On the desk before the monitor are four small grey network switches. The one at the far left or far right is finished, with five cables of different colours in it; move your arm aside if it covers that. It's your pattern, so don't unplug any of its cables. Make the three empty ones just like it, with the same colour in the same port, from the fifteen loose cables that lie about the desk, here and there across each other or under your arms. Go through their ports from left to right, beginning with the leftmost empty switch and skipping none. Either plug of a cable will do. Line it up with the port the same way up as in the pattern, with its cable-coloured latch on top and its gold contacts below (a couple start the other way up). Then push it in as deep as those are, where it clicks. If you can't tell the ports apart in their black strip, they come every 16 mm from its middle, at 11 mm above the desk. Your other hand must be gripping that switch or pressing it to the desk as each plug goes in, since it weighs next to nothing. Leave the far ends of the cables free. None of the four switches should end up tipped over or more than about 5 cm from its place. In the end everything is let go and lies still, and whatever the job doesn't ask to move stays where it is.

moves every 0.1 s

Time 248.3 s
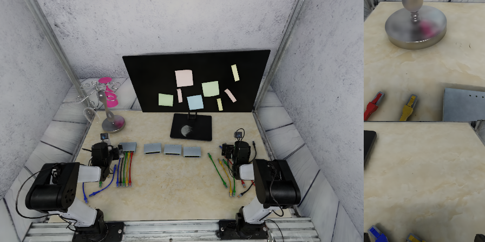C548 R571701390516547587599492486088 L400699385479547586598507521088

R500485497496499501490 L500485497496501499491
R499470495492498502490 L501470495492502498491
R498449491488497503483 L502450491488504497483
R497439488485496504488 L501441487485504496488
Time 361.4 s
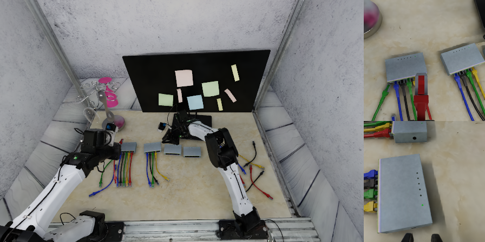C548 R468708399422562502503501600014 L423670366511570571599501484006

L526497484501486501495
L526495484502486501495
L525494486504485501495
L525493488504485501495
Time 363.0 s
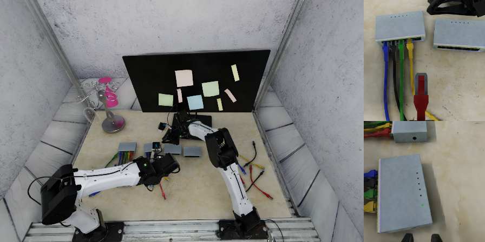C548 R468708399422562502503501600014 L469690353491574567600505507006

L495532522508493499495
L492534524507492500495
L493533526507493500495
L494531526507494500495
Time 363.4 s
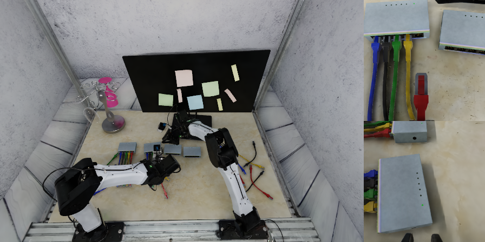C548 R468708399422562502503501600014 L468703359488573567599504513006

L494519519507495500495
L495514519506497500495
L494510519506498501495
L492512520505498502495
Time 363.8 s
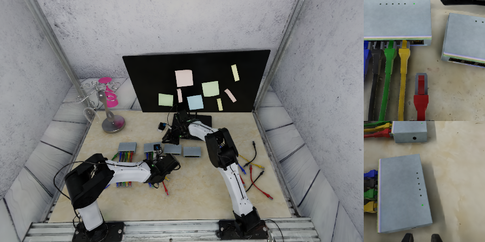C548 R468708399422562502503501600014 L468708364487572568599502516006

L492513516504499503495
L493508513503500503495
L494504512503500502495
L494503511503500502495
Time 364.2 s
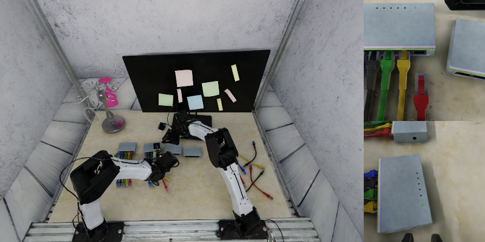C548 R468708399422562502503501600014 L466712369487571569598502518006

L494503510502500503495
L495502509502500503495
L495501510502500503495
L497499510503500502495
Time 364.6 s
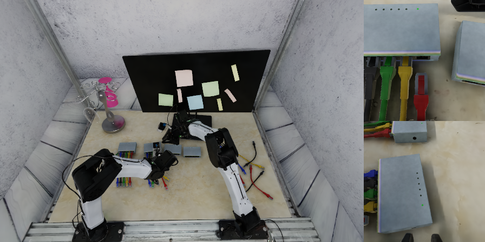C548 R468708399422562502503501600014 L465714371486571569598503517006

L498497508503500502495
L499496506503500501495
L499496505503500501495
L499496504503499501495
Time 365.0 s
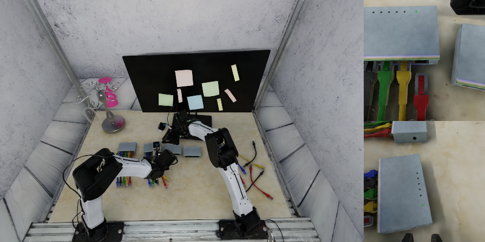C548 R468708399422562502503501600014 L465714372487571569599502516006

L498496504503499502495
L498496503503499502495
L498496503503499502495
L498497503502499502495
L498497502
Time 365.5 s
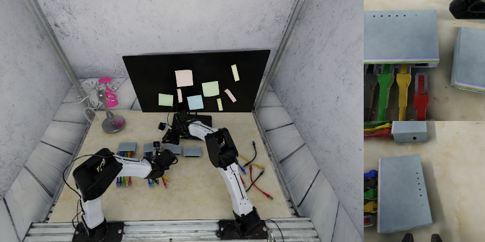C548 R468708399422562502503501600014 L465714373486571570599503517006

L498498502
L498499500
hold
hold
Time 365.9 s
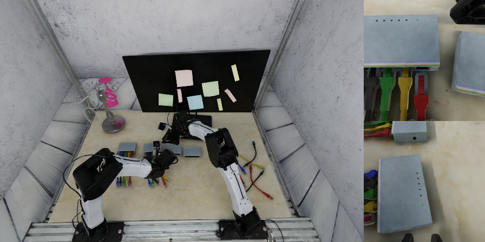C548 R468708399422562502503501600014 L465713373485569570598503517006

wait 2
R490503499 L500503500500499499495
R481505497 L501506500
R483505498 L501506500
R482511499 L501504501
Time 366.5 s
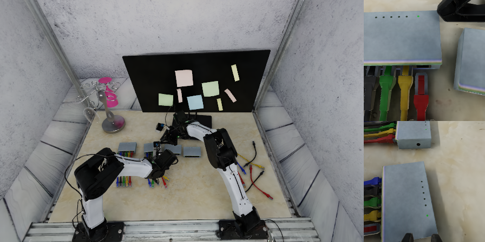C548 R464707397421561501501500600014 L465714373484570570598505517006

R485517502
R488521505500503498500
R492525503499503498500 L501500502
R496528501499503497500 L501500503
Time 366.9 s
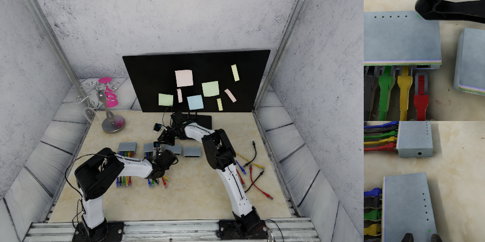C548 R461707397420560502501499600014 L465714373485570570598504517006

R500530498498502497500 L501500503
R502533496497502496500 L500500504
R503531495497502496500 L500500504
R502527497498502496500 L500500503
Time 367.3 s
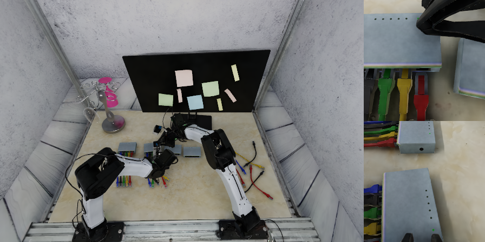C548 R461710396420560502502499600014 L465714374485569570598504518006

R501524498498502496500 L501500502
R500520500498502497500
R500519500498502497500
R500519500498502497500
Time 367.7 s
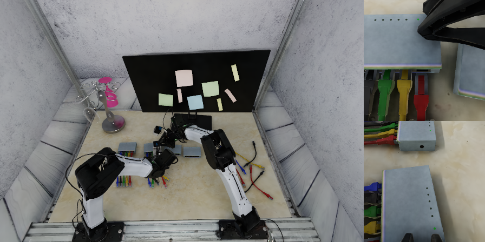C548 R461710396420560503502498600014 L465714374485569570598503518006

R500519499498502496500
R500519499498501496500
R501518498497501497500
R501513499 L500501502
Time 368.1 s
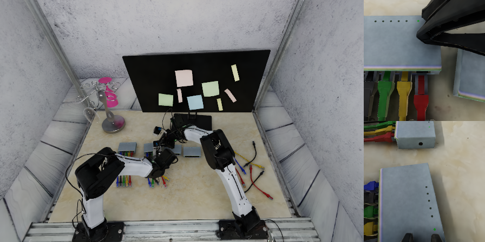C548 R461712396421561503503498600014 L465714375485569571598503518006

R502513499 L500501503
R502512499 L500501503
R502512498498500497500
R503512498498500497500
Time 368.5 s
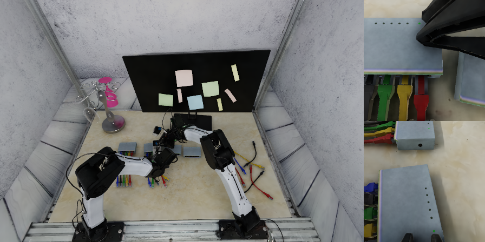C548 R461712396420560503503499600014 L465714376485569571598503519006

R503512498498500497500
R503512497498500497500
R503512497498501497500
R503511497498501497500
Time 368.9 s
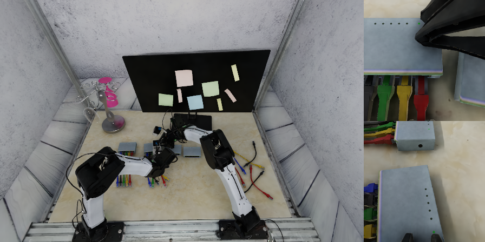C548 R461712396420560503502499600014 L465714376485569570598503519006

R503511497498501497500
R503511497498501497500
R503511497498501497500
R503511497498501497500
R503511497498501497500
R503511497498501497500
R503511497498500497500 L500500501
R503511497498501497500 L500499502
R503511497498501497500 L499499503
R503511497498501497500 L499499504
R503511497498501497500 L498499505
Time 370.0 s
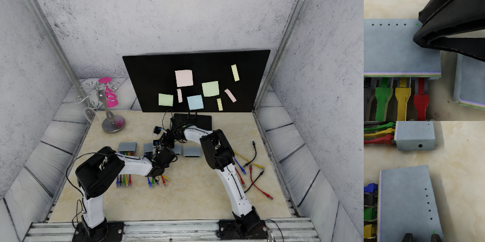C548 R461712396420560503502499600014 L465714376485570570598503518006

R503511497498501497500 L499499507
R503511497498501497500 L499499507
R503511497498501497500 L499499507
R503511497498500497500 L499499506
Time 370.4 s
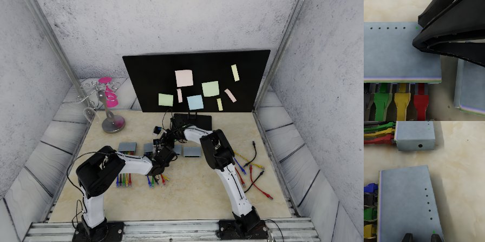C548 R461712396420560503502499600014 L465714377485570570598503518006

R503511497498501497500 L499499505
R503511497498501497500 L499499504
R503511497498501497500 L499499503
R503511497498501497500 L499499503
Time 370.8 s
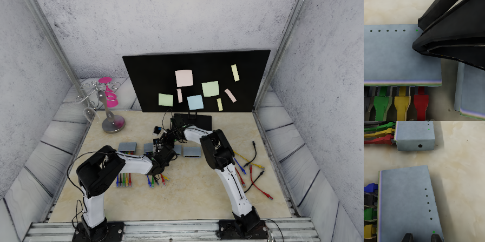C548 R461712396420560503502499600014 L464714378485570570598503518006

R503511497498501497500 L500499502
R503511497498501497500 L500499502
R503511497498501497500 L500499502
R503511497498501497500 L500499502
R503511497498501497500 L500499502
R503511496498500497500
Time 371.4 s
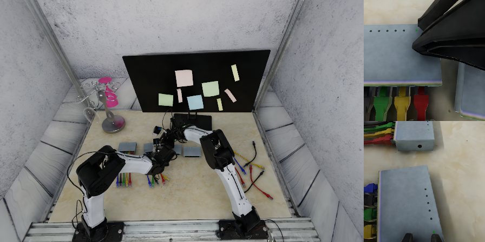C548 R460712396420559503502498600014 L464714378485570570598503518006

R504511496498500497500
R504511496498501497500
R504510497498501497500 L500500501501500499514
R503509497498501497500 L500500500501500499510
R503506496498500497500 L501499499501500500511
R503504497498500497500 L503500493
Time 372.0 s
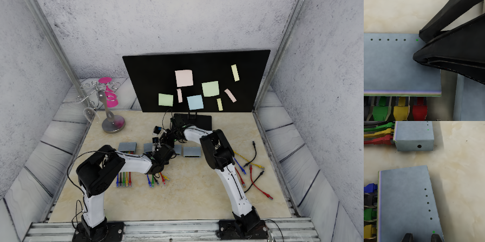C548 R460712397420559503502498600014 L464714380486568572598500519017

R501483498498500497500 L503490490498501502500
R500463500498501497500 L502478488498501503500
R500464500 L491471485497501503500
R500467501 L482465480498502503500
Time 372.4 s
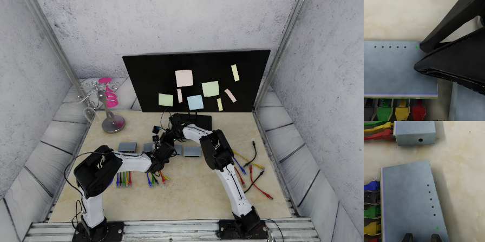C548 R461712396424565502504502600014 L464708380486568572598500519018

R498467503502499504500 L470469476498502503500
R497466504504499505500 L461482471497503504500
R496466504504499506500 L453497469495504506500
R496466505504498506500 L455503468494505506500
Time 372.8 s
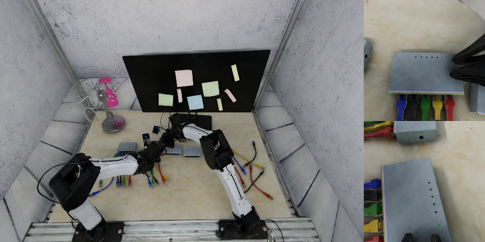C548 R462712395425566501505504600014 L453700376485567573598500520018

R496467505504498506500 L460503470495506504500
R496468505505499506500 L464501473497507502500
R495472503504498506500 L464502474497507502500
R496478502504498505500 L465503474497507502500
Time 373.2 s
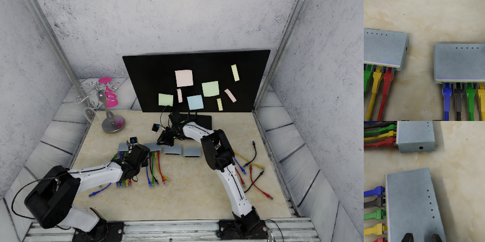C548 R461707396424565502504502600014 L439699370485567572598501519018

R508486500503501504500 L466504474497507502500
R520494499502504502500 L467506474497508501500
R532501497501507501500 L467509473497508501500
R537504500501508500500 L468512473497509501500
